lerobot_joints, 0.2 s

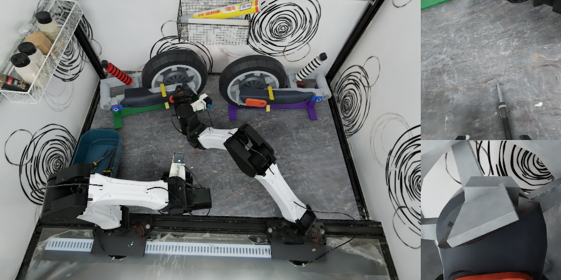R joints 49 143 98 44 33 91, 503 133 147, 96 27 -2, -2 0 -100, 56. L joints -79 83 44 -54 -54 -79, 174 122 109, 80 18 -58, 7 -98 -20, 36. Camera -130 -11 886, 49 2 -87, 3 -100 0
{"right_j1.pos": 49.4, "right_j2.pos": 143.0, "right_j3.pos": 97.8, "right_j4.pos": 43.8, "right_j5.pos": 33.4, "right_j6.pos": 91.4, "right_grip.pos": 64, "left_j1.pos": -79.2, "left_j2.pos": 83.1, "left_j3.pos": 44.3, "left_j4.pos": -53.9, "left_j5.pos": -54.3, "left_j6.pos": -79.1, "left_grip.pos": 41}

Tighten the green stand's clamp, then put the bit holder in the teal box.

{"right_j1.pos": 49.6, "right_j2.pos": 143.3, "right_j3.pos": 98.0, "right_j4.pos": 43.5, "right_j5.pos": 33.8, "right_j6.pos": 91.3, "right_grip.pos": 17, "left_j1.pos": -81.0, "left_j2.pos": 86.6, "left_j3.pos": 44.1, "left_j4.pos": -52.9, "left_j5.pos": -54.2, "left_j6.pos": -91.5, "left_grip.pos": 41}
